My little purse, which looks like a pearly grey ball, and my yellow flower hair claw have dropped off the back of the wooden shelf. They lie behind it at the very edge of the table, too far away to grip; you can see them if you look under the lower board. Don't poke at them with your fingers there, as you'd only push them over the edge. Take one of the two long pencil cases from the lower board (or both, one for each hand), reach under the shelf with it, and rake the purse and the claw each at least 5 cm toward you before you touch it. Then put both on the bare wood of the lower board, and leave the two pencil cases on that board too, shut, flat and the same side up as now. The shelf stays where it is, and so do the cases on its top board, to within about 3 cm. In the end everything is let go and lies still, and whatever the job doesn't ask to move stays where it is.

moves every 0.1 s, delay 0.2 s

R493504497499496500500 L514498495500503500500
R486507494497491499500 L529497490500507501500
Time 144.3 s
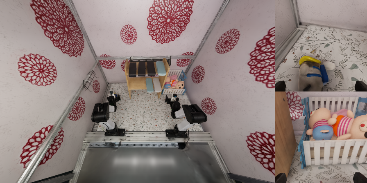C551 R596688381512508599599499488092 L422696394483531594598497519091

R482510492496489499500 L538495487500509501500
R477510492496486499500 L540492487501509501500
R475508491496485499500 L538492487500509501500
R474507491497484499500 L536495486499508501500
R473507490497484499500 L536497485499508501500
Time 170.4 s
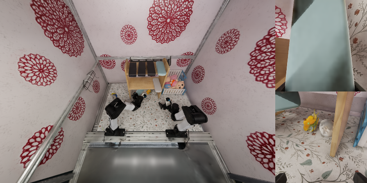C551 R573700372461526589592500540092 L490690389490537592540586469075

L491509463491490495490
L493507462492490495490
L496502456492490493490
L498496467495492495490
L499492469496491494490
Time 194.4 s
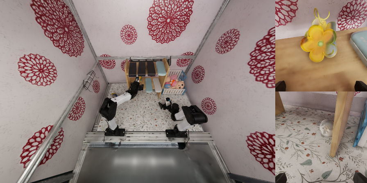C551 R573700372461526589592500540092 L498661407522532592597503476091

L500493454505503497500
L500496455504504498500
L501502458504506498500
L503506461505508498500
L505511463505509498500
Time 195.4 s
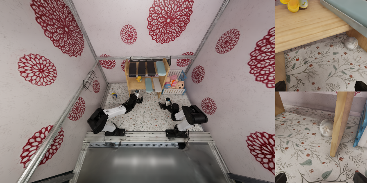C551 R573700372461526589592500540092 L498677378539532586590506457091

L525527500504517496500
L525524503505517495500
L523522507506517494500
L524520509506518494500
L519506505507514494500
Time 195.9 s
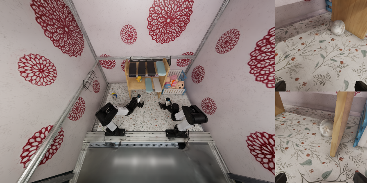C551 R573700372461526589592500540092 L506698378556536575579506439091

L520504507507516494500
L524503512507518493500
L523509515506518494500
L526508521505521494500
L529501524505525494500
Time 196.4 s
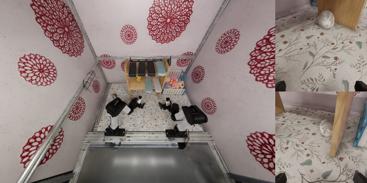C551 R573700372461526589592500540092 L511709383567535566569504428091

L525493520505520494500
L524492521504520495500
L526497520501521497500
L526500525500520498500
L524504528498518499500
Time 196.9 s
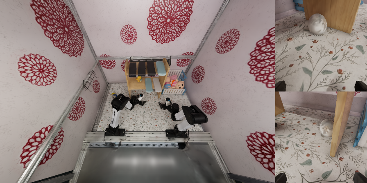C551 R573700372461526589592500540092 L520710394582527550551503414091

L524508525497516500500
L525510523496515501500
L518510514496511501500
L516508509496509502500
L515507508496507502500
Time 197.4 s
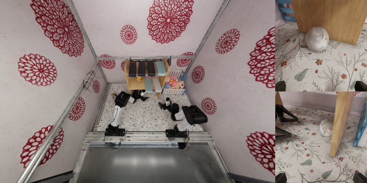C551 R573700372461526589592500540092 L529711409590525536536503407091

L516505510497506501500
L515504508497505501500
L513505504497504501500
L512504503497504501500
L512503502497504501500
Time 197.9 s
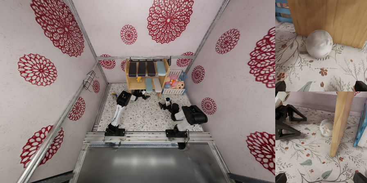C551 R573700372461526589592500540092 L533712413591527532532502405091

L512502502498504501500
L512502501498504500500
L512503501498503500500
L509503500498503500500
L507502498498503500500
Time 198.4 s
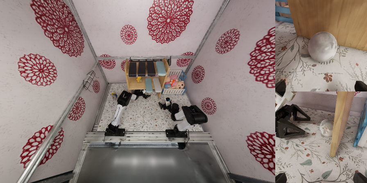C551 R573700372461526589592500540092 L536712416591527530531501405091

L507500497
L507500496
L507500496
L506500496
L505500497
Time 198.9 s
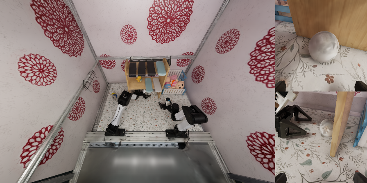C551 R573700372461526589592500540092 L536713417591528529530500405091

L505500497
L504500497
L502500498
hold
hold
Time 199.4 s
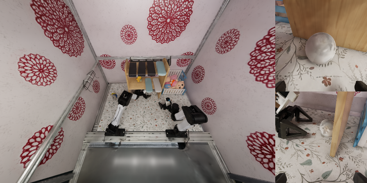C551 R573700372461526589592500540092 L538713416592528527528500404091

hold
L513501506
L526503512
L526503511
L529505510
L527507510497497502500
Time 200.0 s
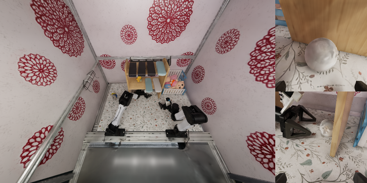C551 R573700372461526589592500540092 L545713418593526525526502403091

L522505513498496501500
L520505511497496502500
L516506510497496502500
L512505509497496501500
L507504507497496501500
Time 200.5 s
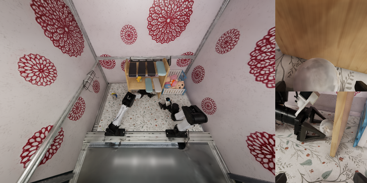C551 R573700372461526589592500540092 L555713421593526525526502403091

L505505506497496501500
L503503506498497501495
L501502505499497501495
L500502503499497501490
L499502503499497500490
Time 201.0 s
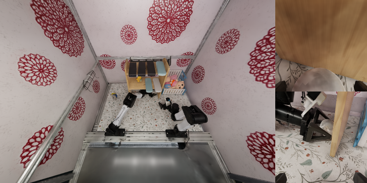C551 R573700372461526589592500540092 L557714422593528526526501404087

L500501503499497500490
L499501503499497500490
L500501502500498500490
L500500502500499500490
L500500501500499500490
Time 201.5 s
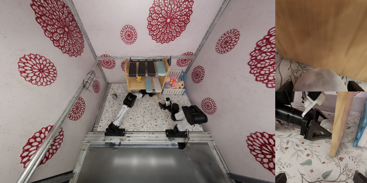C551 R573700372461526589592500540092 L557714422592528527528500404066

L500500500500500500490
L500500500500500500490
L500500500500500500490
L500500500500500500490
L500500500500500500490
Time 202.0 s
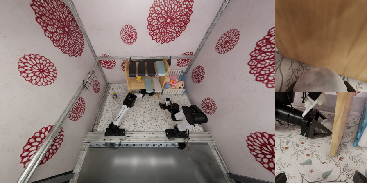C551 R573700372461526589592500540092 L557714423592528528529500404050

L500500500500500500490
L500500500500500500495
L500500500500500500495
L494492498500500500495
L488485496500500500505
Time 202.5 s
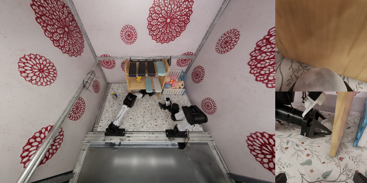C551 R573700372461526589592500540092 L557714423592528528529500404049

L489486496
L492485496
L495486498
L496485499
L496484499
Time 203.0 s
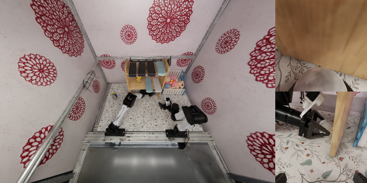C551 R573700372461526589592500540092 L556715421592529528529500404049

L496484499
L496485499
L497486501
L498488502
L499492502
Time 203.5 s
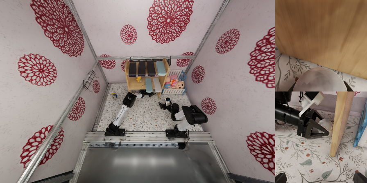C551 R573700372461526589592500540092 L555713420592530527529499404049

L499497502
hold
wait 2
L492500488502499500500
L484501476503497500500
L478499467504495500500
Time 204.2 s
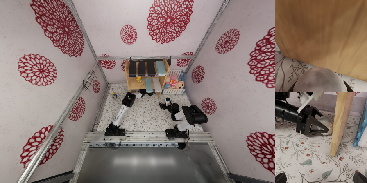C551 R573700372461526589592500540092 L553713418592530527529498404049

L478490470507494499500
L479489471508493500500
L479490472508492500500
L477490473507491501500
L476490473507491502500
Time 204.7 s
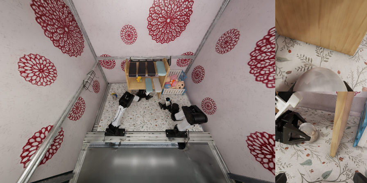C551 R573700372461526589592500540092 L540713404588533533535499406049

L475490474506491503500
L473490477506490503500
L470491479505489503500
L468493480504488503500
L466490483503487502500
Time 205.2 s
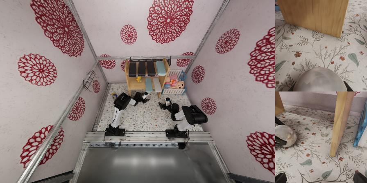C551 R573700372461526589592500540092 L528711392584536541543503410049

L465486487502485501500
L464482490502484500500
L462471491502481499500
L458462492501477498500
L459451494500474497500
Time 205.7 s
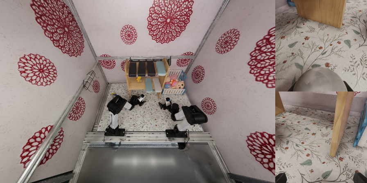C551 R573700372461526589592500540092 L515704383576537553555507417049

L462449495498472497500
L468452496496472498500
L471460494493471500500
L475464498492471501500
L475460505493469500500
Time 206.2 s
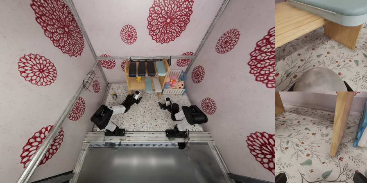C551 R573700372461526589592500540092 L502676379561527575576507436049

L475462514494468499500
L474467520495468499500
L477481530495469500500
L480491538496471500500
L486503536495476501500
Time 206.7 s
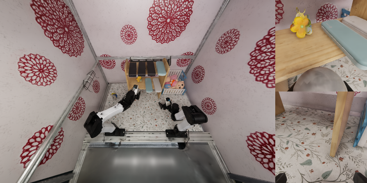C551 R573700372461526589592500540092 L495654383535524590593501463049

L489511538496480501500
L489511541498483500500
L490510543499484499500
L493508535500488499500
L497505529501491499500
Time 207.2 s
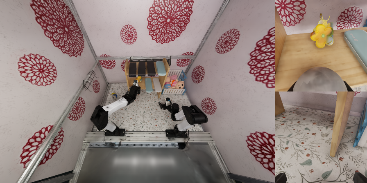C551 R573700372461526589592500540092 L493656397516529594599502483049

L498503526502493498500
L499503525502494498500
L499504523502495498500
L501504519501496499500
L502503518501497499500
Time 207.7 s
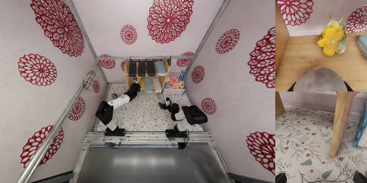C551 R573700372461526589592500540092 L492658405510529595599502489049

L503504516501497499500
L503507515
L503509515
L502508513
L502505511
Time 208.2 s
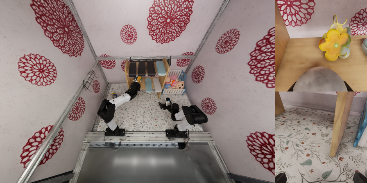C551 R573700372461526589592500540092 L492659408509529595599502490049

L502502509
L503502509
L503503509
L502503507
L500502503
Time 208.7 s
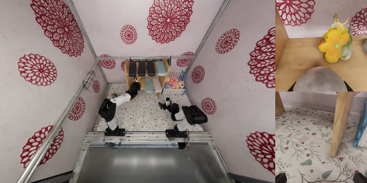C551 R573700372461526589592500540092 L493660411509529595600501490049

L498499502
L498499501
hold
hold
hold
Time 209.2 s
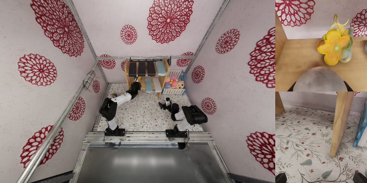C551 R573700372461526589592500540092 L493660411508528596600501492049

hold
hold
hold
L500501499500501500532
L500501500500501500532
L500501499500501500519
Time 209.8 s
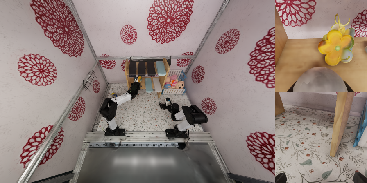C551 R573700372461526589592500540092 L493660411508528596600501492070

L500502499
L501503499
L501503499
L500502486
L499501473
L499498460
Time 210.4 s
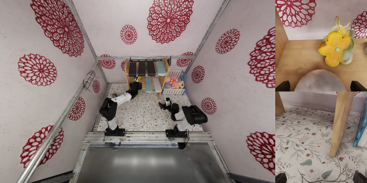C551 R573700372461526589592500540092 L492660411508527596600500492080

L499488455
L499484452
L496488455
L494494460499497501500
L494500473498497501500
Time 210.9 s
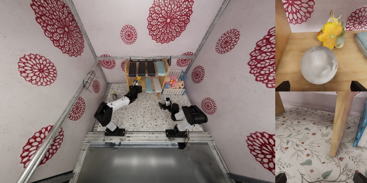C551 R573700372461526589592500540092 L492657395510526596599499489080

L493502477498497502500
L493503479497497502500
L495502477498498502500
L495500479
L495501482
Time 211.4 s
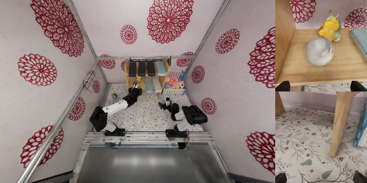C551 R573700372461526589592500540092 L492656388509526596600499490080

L495502484498498502500
L495502485498498502500
L495502484498498502500
L495502484
L495502487
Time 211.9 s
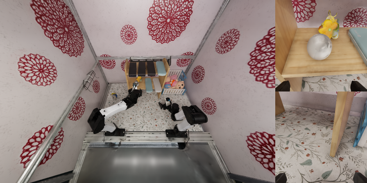C551 R573700372461526589592500540092 L491654384509526596600499491080

L495504490
L495504493
L496504493
L497503494
L497503494
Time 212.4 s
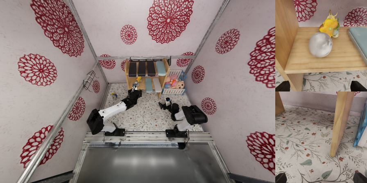C551 R573700372461526589592500540092 L491654382508527596600499492080

L497503495
L497502497
L499501498
hold
hold
